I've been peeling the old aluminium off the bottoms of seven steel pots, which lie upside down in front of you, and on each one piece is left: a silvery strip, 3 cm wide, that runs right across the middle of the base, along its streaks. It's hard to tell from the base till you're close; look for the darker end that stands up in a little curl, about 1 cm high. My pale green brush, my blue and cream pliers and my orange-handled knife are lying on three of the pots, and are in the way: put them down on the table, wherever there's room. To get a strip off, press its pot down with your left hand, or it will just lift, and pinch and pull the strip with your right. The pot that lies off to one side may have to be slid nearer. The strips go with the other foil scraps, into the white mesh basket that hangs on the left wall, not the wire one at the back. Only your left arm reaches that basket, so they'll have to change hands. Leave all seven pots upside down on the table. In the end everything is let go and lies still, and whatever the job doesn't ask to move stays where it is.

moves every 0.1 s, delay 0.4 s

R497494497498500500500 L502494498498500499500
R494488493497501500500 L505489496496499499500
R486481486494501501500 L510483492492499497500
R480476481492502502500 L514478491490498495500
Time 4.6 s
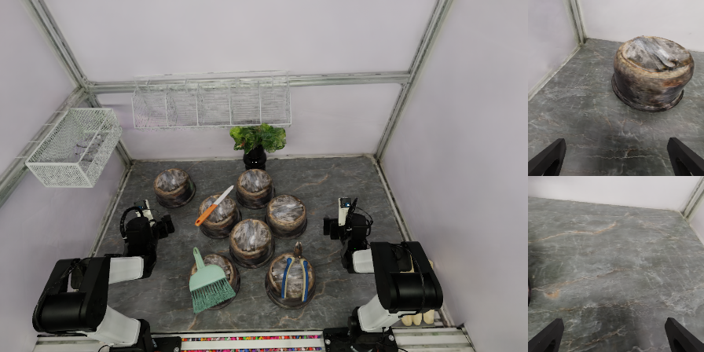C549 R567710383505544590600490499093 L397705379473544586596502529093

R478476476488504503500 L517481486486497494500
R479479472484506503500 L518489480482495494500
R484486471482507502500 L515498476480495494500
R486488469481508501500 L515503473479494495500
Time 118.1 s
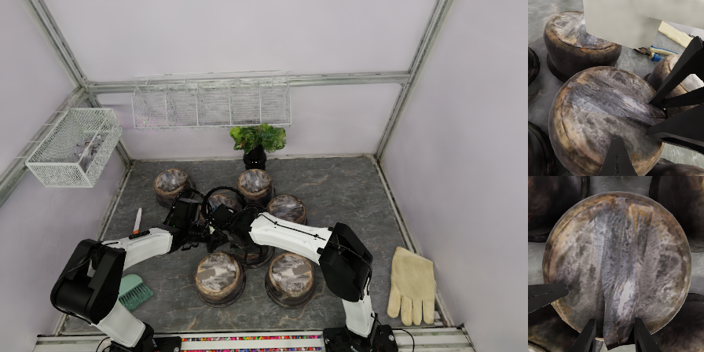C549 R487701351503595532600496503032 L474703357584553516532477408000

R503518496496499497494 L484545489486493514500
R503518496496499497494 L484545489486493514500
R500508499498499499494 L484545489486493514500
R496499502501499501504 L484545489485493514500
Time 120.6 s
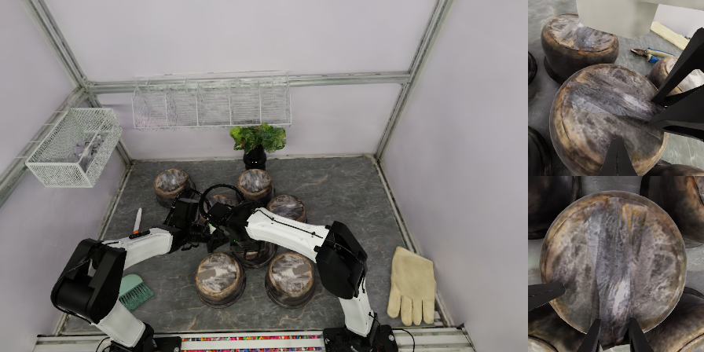C549 R488698351508596528600491503027 L475702357585551515531476408000

R503522501497501495500 L481546492486491516500
R503523501497501495500 L481546491486491516500
R503521501497501495500 L480545492486491516500
R503514501498501497500 L480546492486491516500
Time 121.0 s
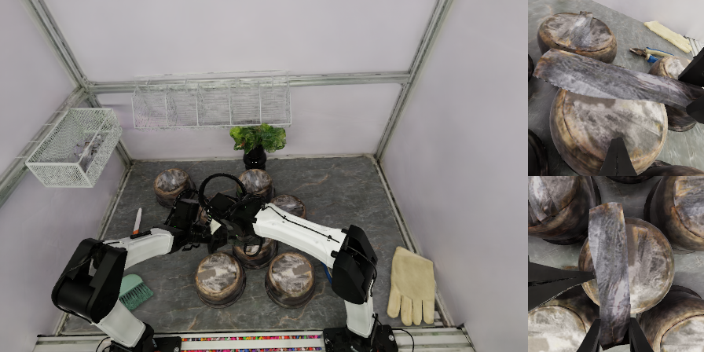C549 R486687351498594534600500505027 L475703356585551514530476408000

R502506502 L480546492486491516500
R501500501 L481546491486491516500
L481546491486491516500
L481546491486491516500
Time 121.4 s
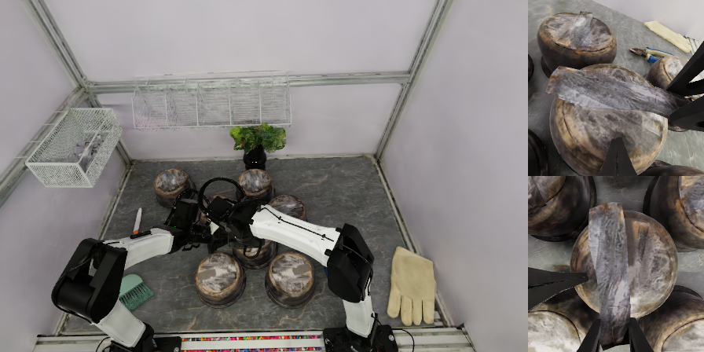C549 R486692351502595532600496505027 L475703356585551514530476408000

L480545492486491516500
L480546492486491516500
L481546492486491516500
L481546491486491516500
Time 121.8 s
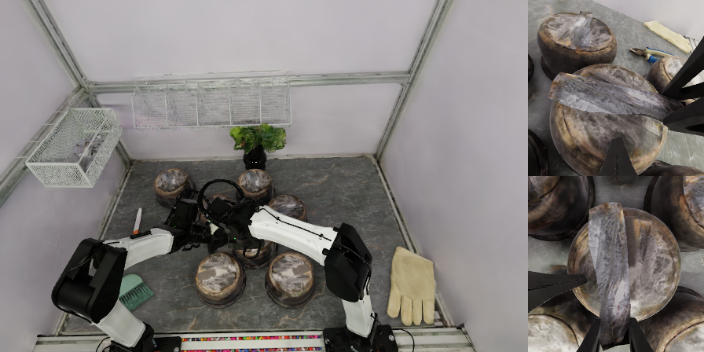C549 R486693351503595532600495505027 L475703356585551514530476408000

L481546491486491516500
L480546492486491516500
R500496501501497501490 L484535496490492513490
R499494502502493503490 L488523501494493510500
R498491503503490505490 L492512505498495506500
R497486504504488507490 L495502509502496503500
R493480506506483510490 L494499508501496503500
R490478507506478512490 L494496508501496504500
R489478508507474513490 L493493508501495504500
R486478509507472514490 L492489508501495504500
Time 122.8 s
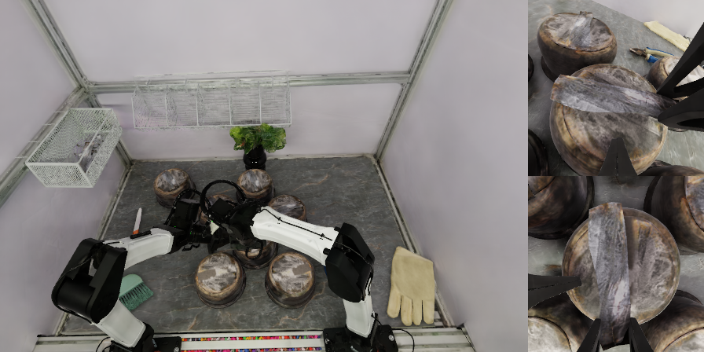C549 R488694352501595532599495510027 L475703356585551514530476408000

R484479510508471515490 L492486507502496504500
R482480510508470515490 L492482508502496503500
R481481510509469515490 L486479508504496502500
R480481511509469516490 L480477508505497501500
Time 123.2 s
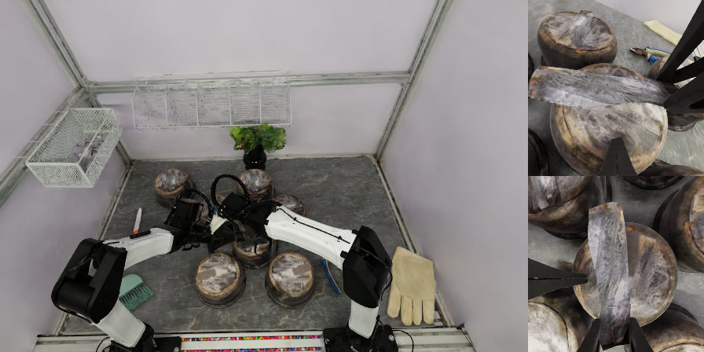C549 R488690354486593535596503529026 L475703356584552514531475408000

R479481511509469516490 L469478505505497501500
R478480511510468517490 L462480500504498500500
R478479511510468517490 L460479497504500500500
R479479510510467517490 L462479494504502500500
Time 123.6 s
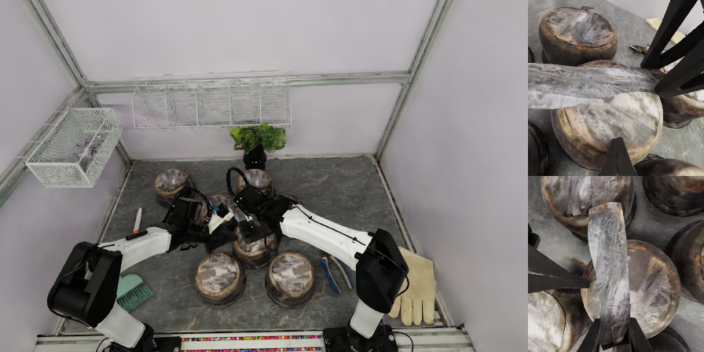C549 R487689358468589533585511551026 L472701356583554515533474409000

R479479510510467517490 L470477494505502498540
R479482509510467517490 L475475496507502496540
R478485509510467516490 L483471499510500493540
R477486509509467516490 L489467504513499491537
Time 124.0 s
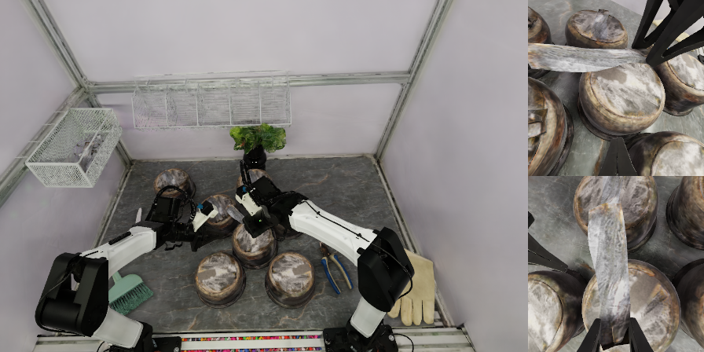C549 R485687364451583528569517571026 L459698356581555519537475411000

R477483510510467517490 L495464507515498490529
R478480510510467518490 L497465509516497489511
R480481508510467518490 L498465512516496489500
R482483506509467517490 L498463515516495488500
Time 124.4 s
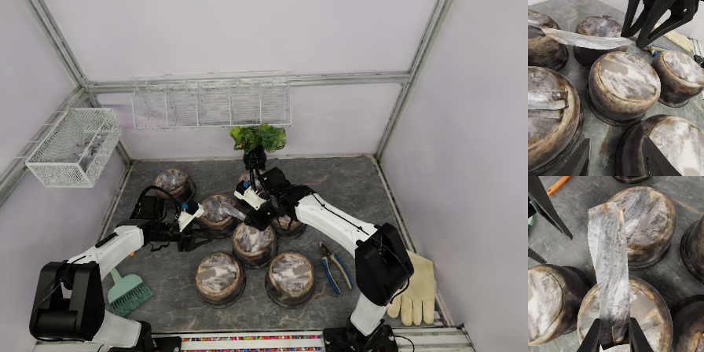C549 R484686368437576517547519586026 L453692356584550523537479410064

R484486503507467516490 L498461516517494488500
R486487501506467516490 L497459517517494488500
R488488500505468516490 L496458517518494488500
R490489498505468516490 L496456517518494488500
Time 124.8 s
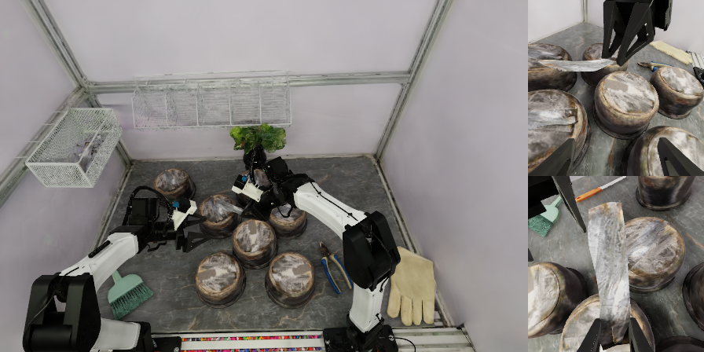C549 R480684373426567507524516596026 L453687357587540529538485408075

R491489496504468516490 L495456516519494488500
R492490495503468515490 L495455516519493488500
R495492489499476512490 L505463517515495492500
R499494482496484509490 L513474518511496495500
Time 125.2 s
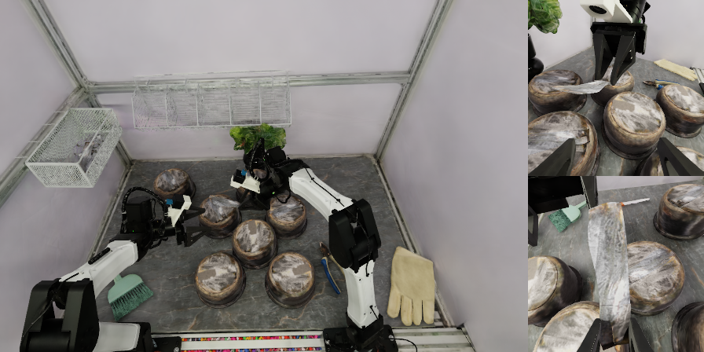C549 R476681379419559492496509600026 L453680361589526537541491409075

R501495477492491506490 L517483519507496497500
R499492483493494506490 L512485517506495498500
R497492489495496506490 L507482518506494499500
R496492491495497506490 L506481518507494499500
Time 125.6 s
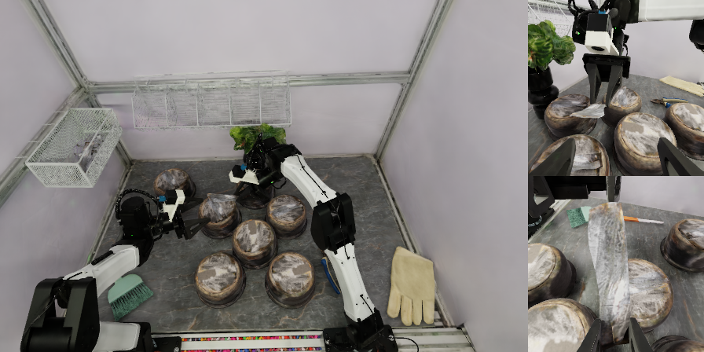C549 R474681383419552475469499595026 L455672364590512542543499410075

R496493494496498505490 L508483518506495499500
R497495497497499504490 L507486517505495499500
R498498500498500502490 L504486515505495499500
R498501500 L503484515505495499500
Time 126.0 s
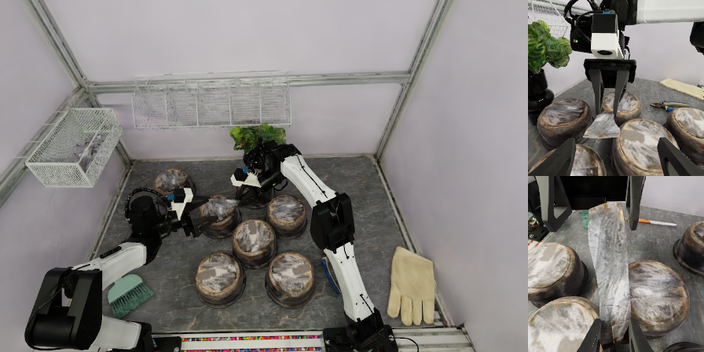C549 R474680380419550470466501594026 L459672366590512542543499410075

R499502501 L504484515506495499500
R500502501 L504484514506495499500
R500501501 L503486513505495499500
L501485513505495499500
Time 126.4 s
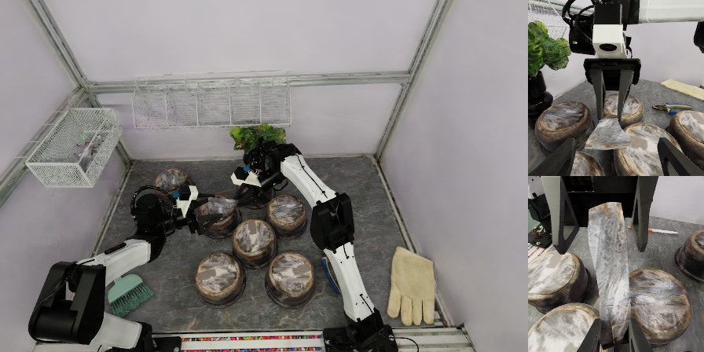C549 R474678379417546468465502594026 L462672368590512542543499410075

L500484512505495499500
L499484512505495499500
L498485511505496499500
L498485510505496499500
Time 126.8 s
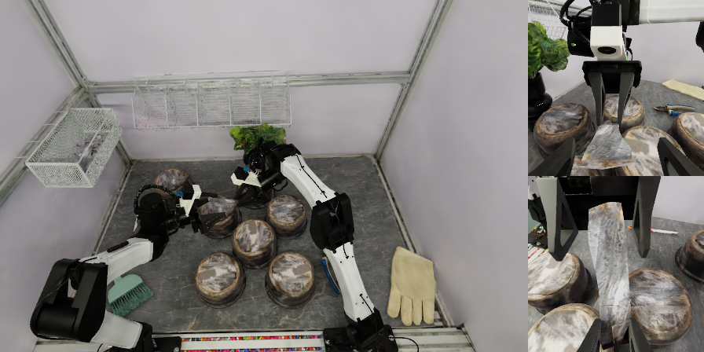C549 R474678379417546468465502594026 L464672369590512543543499410075

L498485510505496499460
L498488508504497499460
L499492505503498499460
L499496503502499499464
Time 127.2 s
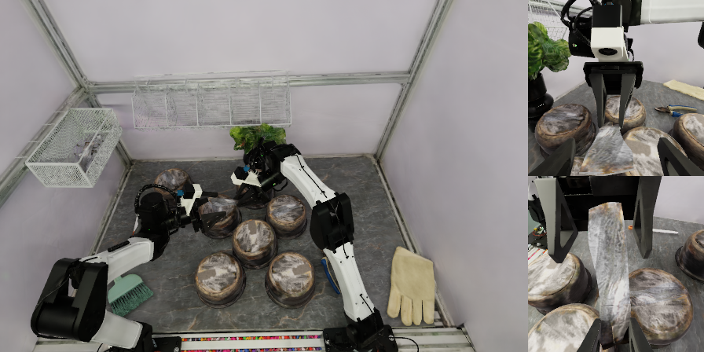C549 R474678379417546468465502594026 L464671370589512543544500410075

L499498502501499499469
L499498502501499500469
L499498501500499500469
L499498501
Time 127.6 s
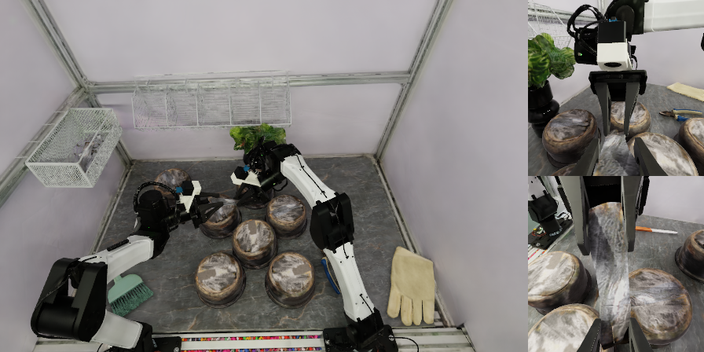C549 R474678379417546468465502594026 L464669371589510545545503411032

L499498501
L499498501
L499498501
L500498501
L500498501
L500498501
L499498501
L499498501
L499498501
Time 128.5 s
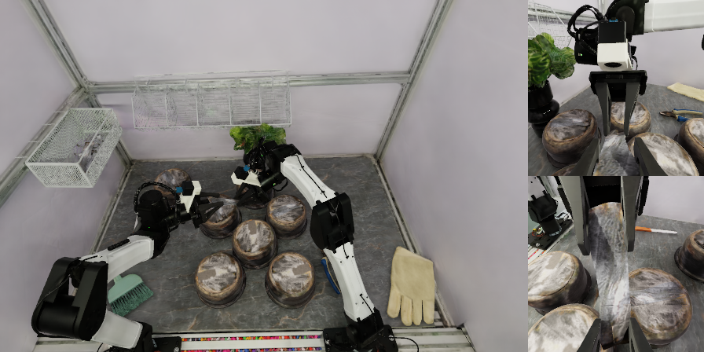C549 R474678379417546468465502594026 L464669371589510545545502411032

L500498501
L500498500
L500498500
L499498501
L499498501
L500498500
L500498500
L500498500
L499498500
L500498500
L500498500
L500498500
L500498500
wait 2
R500500500500500500525
R500500500500500500525
R500499500500500501517
R499495499499500503500 L502507495499503500490
R498494499498500503500 L503513494496504501490
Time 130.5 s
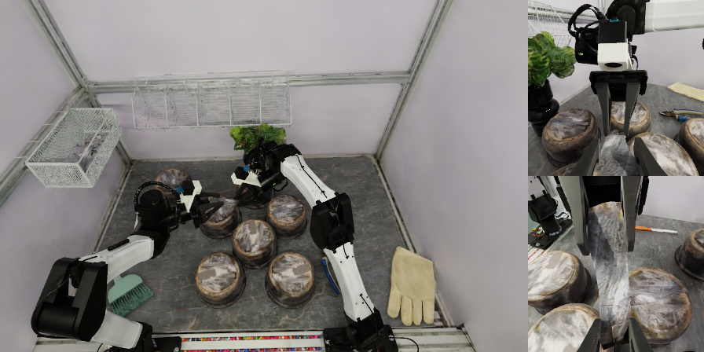C549 R474679379417547468466502594030 L464669372588510546546502411032

R498493500499500504500 L502514494496504501490
R498492500499500504500 L490510492496503501490
R498493500499500504500 L477505490496503501490
R497495500499504501500 L467495494496497500490
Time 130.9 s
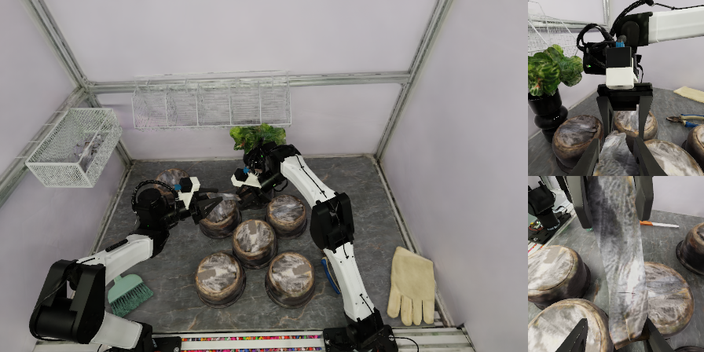C549 R474680380419549469466502594050 L464665373587507549549506413032

R495498501499508498500 L464483496497493500490
R495500502499512496500 L466477499497490500490
R494496505502510496500 L477485499496493500490
R493497509503512496500 L476485503495492500490
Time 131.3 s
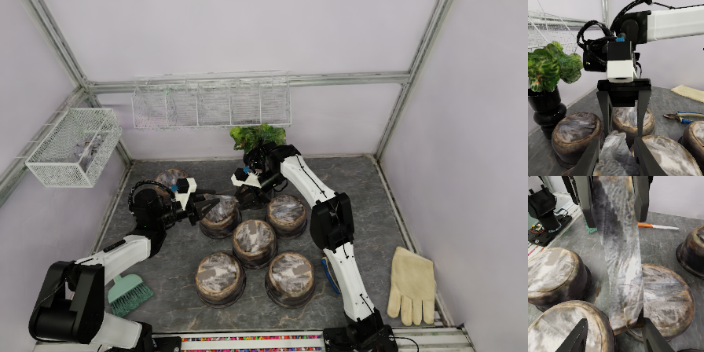C549 R474680379418547469466503594050 L458665372587508549548504413032

R493501511503514494500 L472482505494491500490
R494506510501516492500 L465475507495488500490
R494503511503513494500 L473478505496490500490
R494501513503514494500 L474480504496490499490
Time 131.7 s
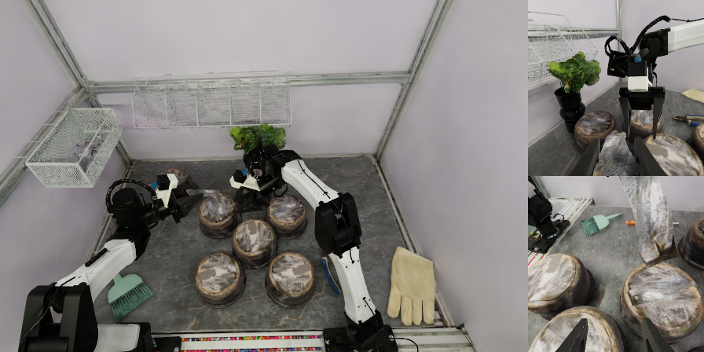C549 R473680377417548473473507596050 L449658372582507556556505417032

R495501513503515494500 L472482506494489499490
R496503512502517493500 L464477508494487499490
R496501512503514494500 L472479506496489499490
R495500513504514494500 L473479504496489499490
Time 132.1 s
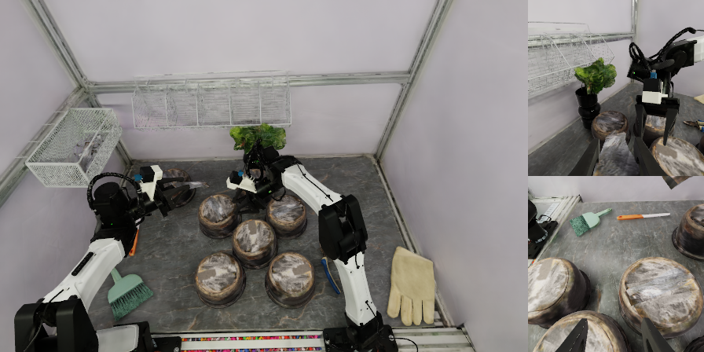C549 R472682377417553481484511598050 L440649373577507564564505423032

R495500514504515494500 L471480504495488499490
R496502512503517493500 L464475506495486499490
R497500512503514495500 L471479504496489499490
R496499513503515495500 L473480503496489498490
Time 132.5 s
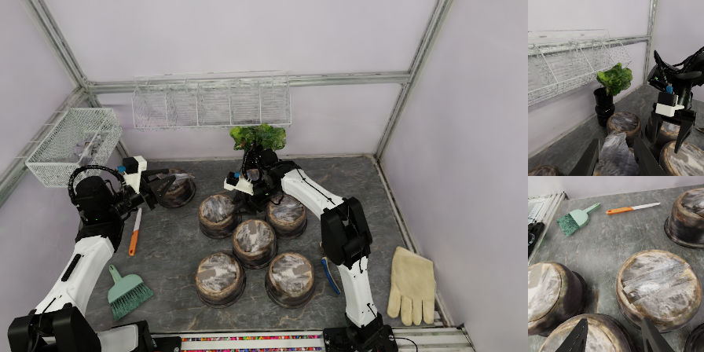C549 R470683377419558489496513599050 L431642375569508572572504431032

R496500514503516495500 L471481504495488498490
R496501513503518493500 L464476506496486498490
R497499512504515495500 L471480505497489499490
R497498513504515495500 L471483506495489498490
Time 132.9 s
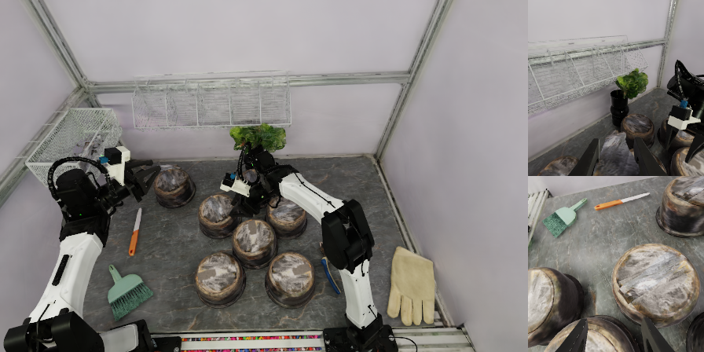C549 R469685377422563496507515599050 L422635377560509579579503439032

R498498514504516495500 L468487508493488497490
R497499515504518494500 L462483510493486497490
R498498513504515495500 L469488508494488497490
R498498513504516495500 L470488507495488497490
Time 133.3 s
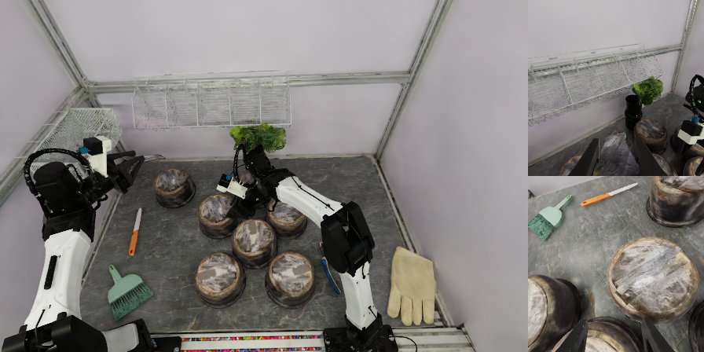C549 R468687377426568504519516597050 L413625378551508586586505449032

R499497514504517495500 L467488508494488497490
R498497515504518495500 L460482509494485497490
R498495514505515496500 L468487507495488498490
R498495514505516496500 L468491508495488497490
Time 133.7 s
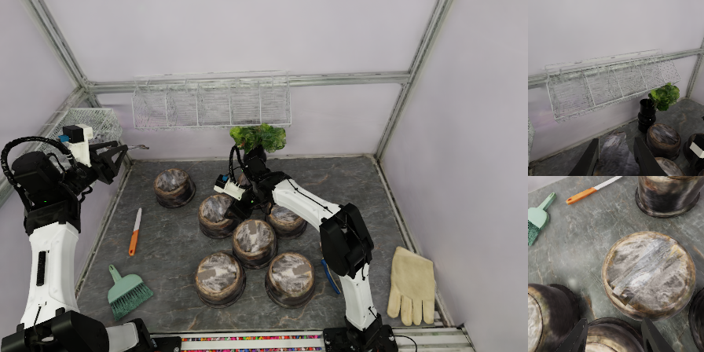C549 R467689377432572510530515594050 L404618380541509591591503459032

R498495515505517495500 L464494511494487497490
R497495516505519495500 L456491515494485497490
R497493515505515496500 L465496511495488497490
R497494516504516496500 L465500511495488497490
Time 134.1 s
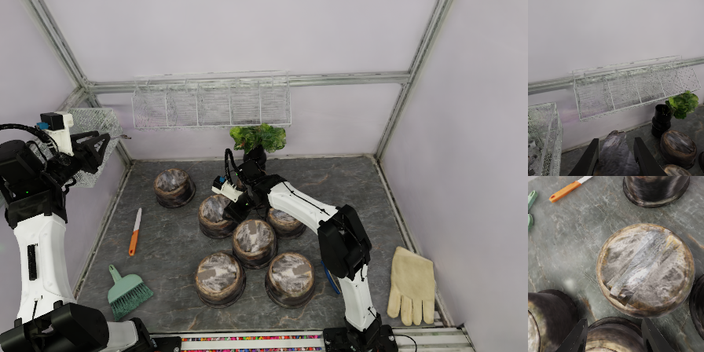C549 R466690377437576516540514590050 L396611382531509595595503468032

R498497516504517495500 L463502513495487497490
R498502516503519494500 L454498518496485497490
R498506514502516494500 L462502514496488497490
R498510514501516493500 L461504514496487497490
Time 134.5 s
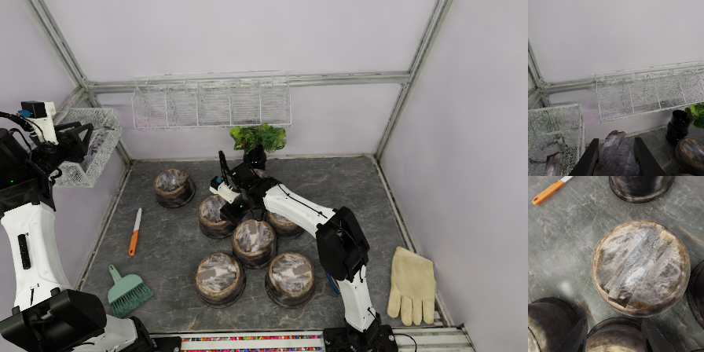C549 R465690377444579524552511585050 L385606385520511597598502480032

R499513515501518492500 L460504515496486497490
R498514515501519491500 L454500518497484498490
R497514513501521491500 L455513521493487498490
R498514513501522490500 L458527522489490497490
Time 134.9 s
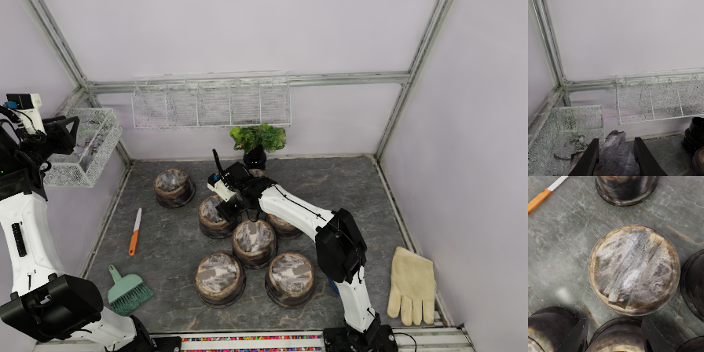C549 R464688377450581530561509578050 L374605390509512599600501491032

R500513513501521491500 L466534520487493497490
R502513514501521490500 L474542518484496498490
R503514513501520490500 L481543514484498499490
R503513513501518491500 L485541511485500500490
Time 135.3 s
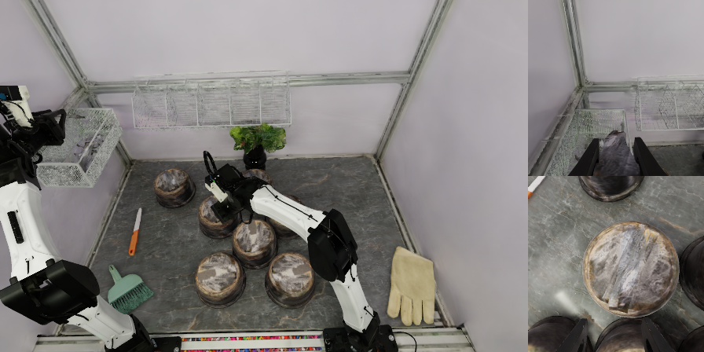C549 R462690378460585535572506569050 L362604396497514599600500503032

R504514511501516491500 L488538509487500499490
R506513510502513493500 L490534506489500499490
R506511510503510494500 L492530503490499500490
R506510510503507495500 L494524501492499500490
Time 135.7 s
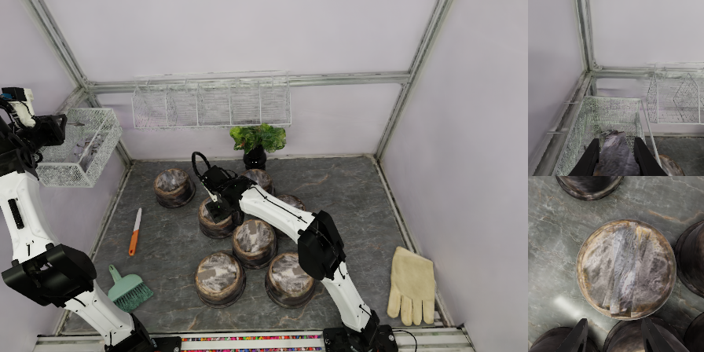C549 R460691379470588538581503558050 L356614402495526596600499505032

R504508510504505496500 L494522501493499500490
R502508511504505497500 L494522502493499500490
R501507512504504497500 L494523502493499500490
R500507511504504497500 L494525503492499499490
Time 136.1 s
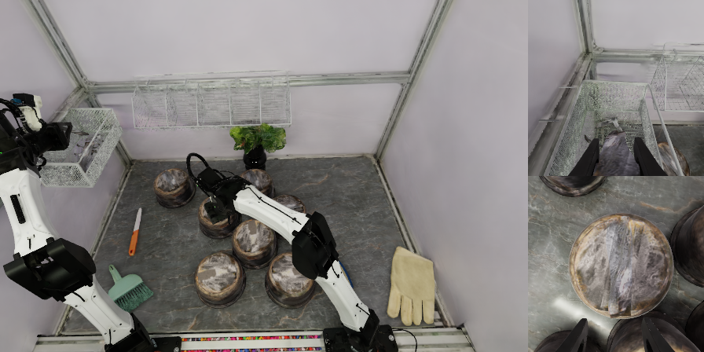C549 R461692378476589538585500552050 L355621403496534594600499504032

R500504508503502498500 L494526503492499499490
R500500504 L494524503493499499490
R499496502 L495519503494500499490
R498496501 L497516502495500499490
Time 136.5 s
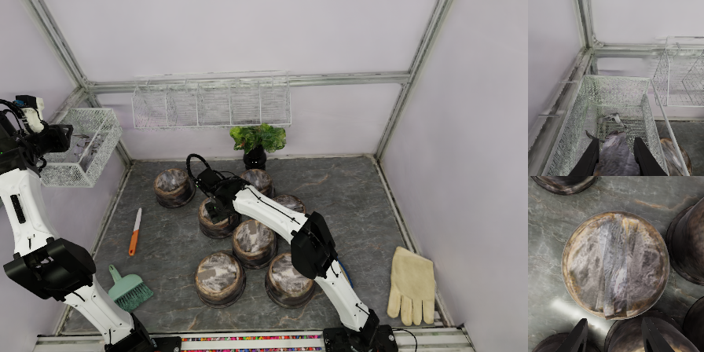C549 R461694380479589540587497550050 L355623403495536593600500505032

R498497501 L497515502496500499515
R498497500 L497513502496500499515
R498498500 L497512502497500499514
R499498500 L497512502497500499500
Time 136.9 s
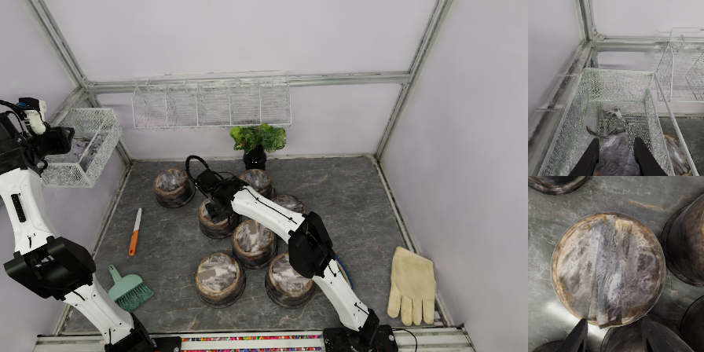C549 R462695381482589542587495549050 L354626403495539592600500505032

R499498500 L498508502
L498505500
L499502500
hold
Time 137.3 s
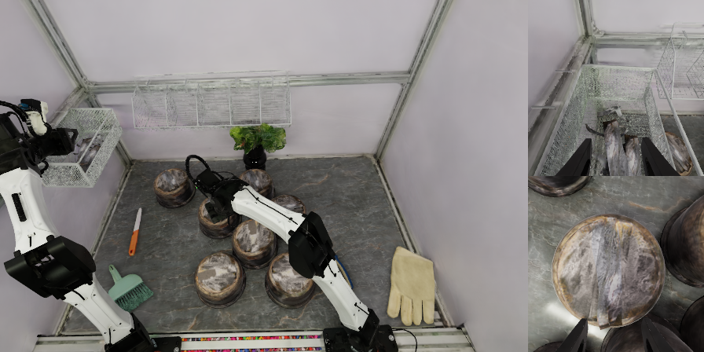C549 R462694381481589542587495549050 L354628403496541591600500505046

hold
hold
L506481496506500500500
L513462492512501500500
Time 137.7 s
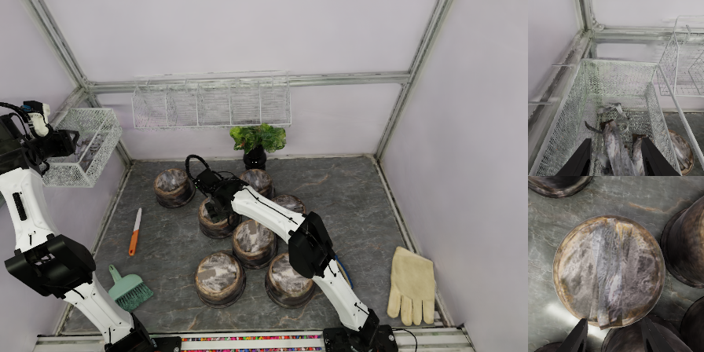C549 R462694381481589542587495549050 L353629404496542591600499505046

L527463486511504500500
L541464480509507501500
L551467476507509502500
L542472482506508502500
L543480483505509501500
L542488483502509500500
L547493480501510500500
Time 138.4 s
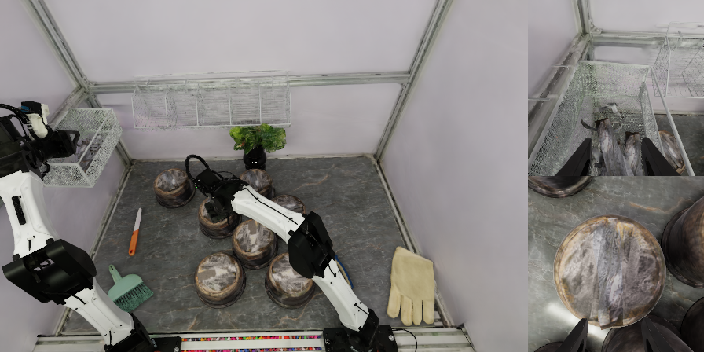C549 R461694381481589542587496549050 L359625399498539592600498503046

L541489483502509501500
L543492480502510501500
L544496479501510501500
L547502479500511500500
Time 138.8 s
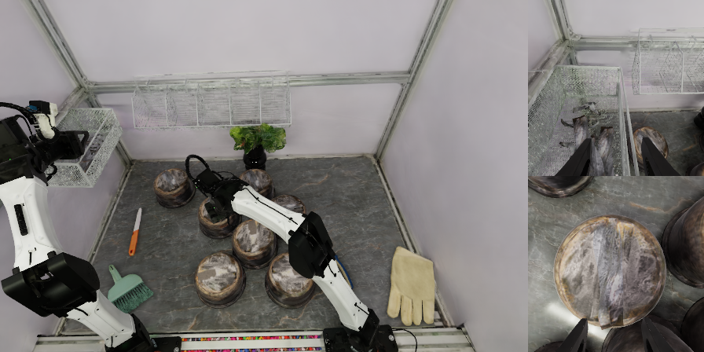C549 R461694381481589542587496549050 L370623396504538592600498496046

L547509482500511500460
L544516484500511500460
L540520487500511500476
L537520491502511501500
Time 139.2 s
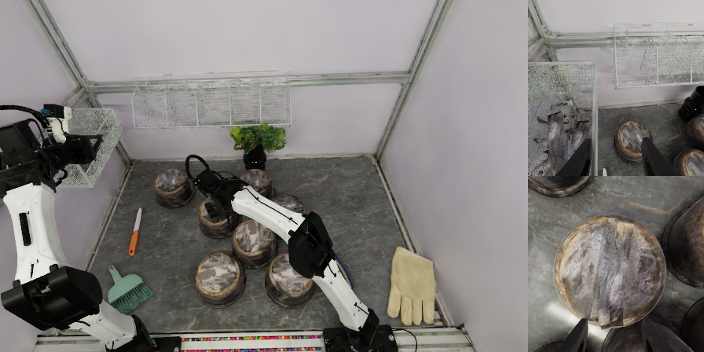C549 R461694381481589542587496549050 L382624391512540591599498488046

L534519494504511501500
L534520494505511501500
L526508495506509502500
L526507495506509502500
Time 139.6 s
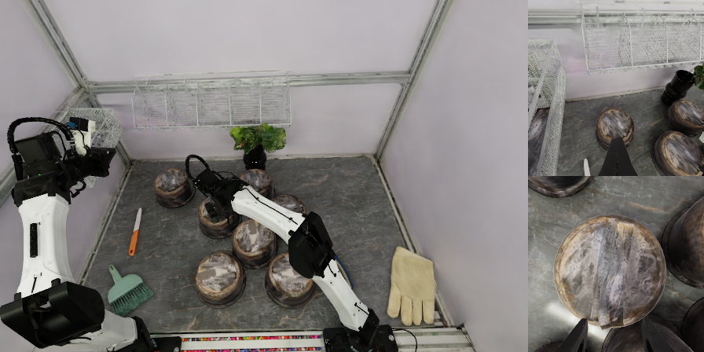C549 R461694381481589542587496549050 L394635387521545587598495479000

L528508496507509502500
L533517494506510501500
L527510495505509501500
L525509496506509501500
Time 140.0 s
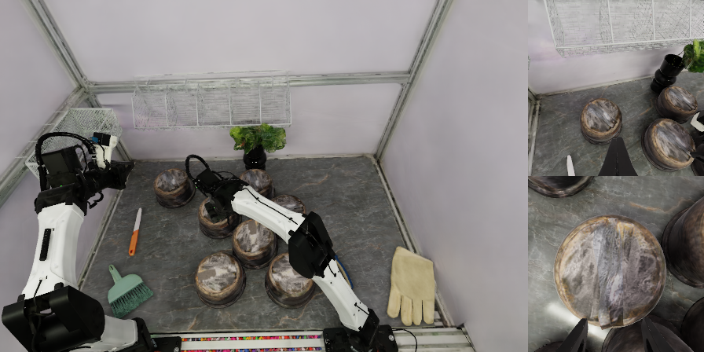C549 R461694381481589542587496549050 L401645386528547584596493472000

L526510496506509501500
L532520494505510500500
L527512495505509500500
L526510496506509500500
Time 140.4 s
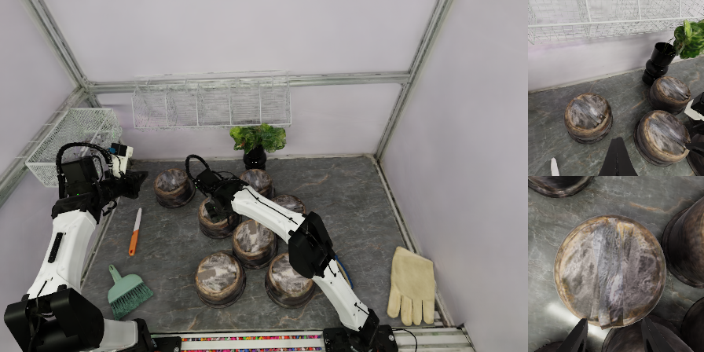C549 R461694381481589542587496549050 L408654385533549581594493465000

L526509497507509500500
L531518496505511500500
L526512495505509499500
L525512497505509499500
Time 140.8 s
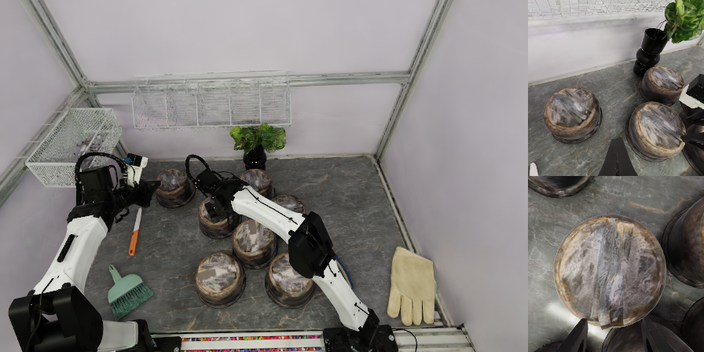C549 R461694381481589542587496549050 L415664384539550577591492459000

L526517498505509499500
L532525497503510499500
L526521498502509499500
L525520499503509499500
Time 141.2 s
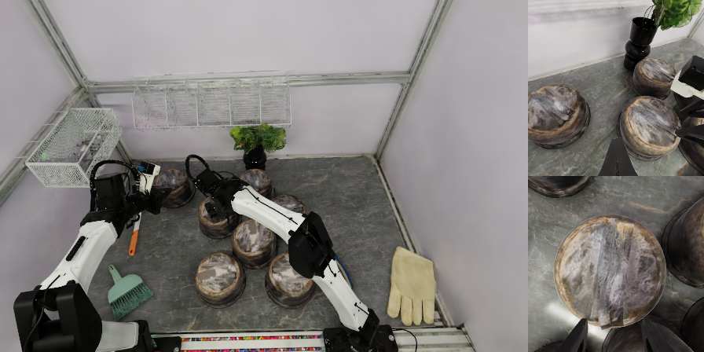C549 R461694381481589542587496549050 L422672383545551574588492453000

L525520499504509499500
L528525497503510499500
L526521497502509498500
L522516498503508498500
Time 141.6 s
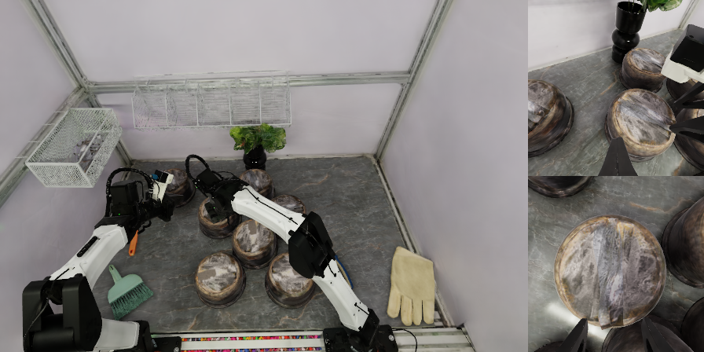C549 R461694381481589542587496549050 L430681382550552569584491446000

L519510499504507498500
L519510498504507498500
L518509497503506498500
L516507497503506498500
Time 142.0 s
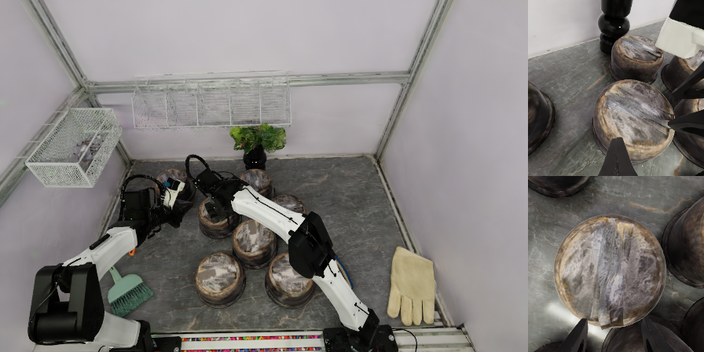C549 R461694381481589542587496549050 L436691381555553565580489441000

L514504497503505498500
L512504497503505498500
L512504497502505499500
L512505497502505499500
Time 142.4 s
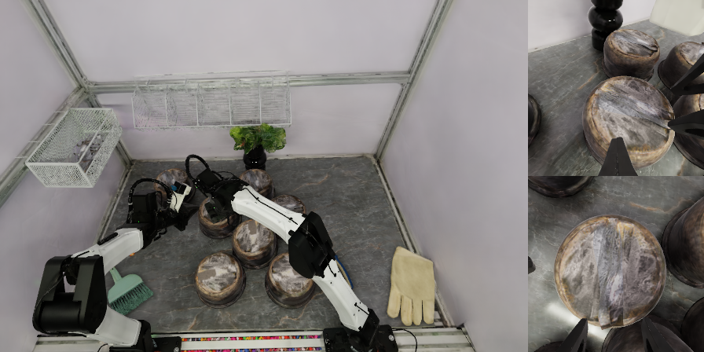C549 R461694381481589542587496549050 L440696381557553563578489438000

L513505496502505498500
L511503496502504498500
L509501496502504498500
L507498496502503498500
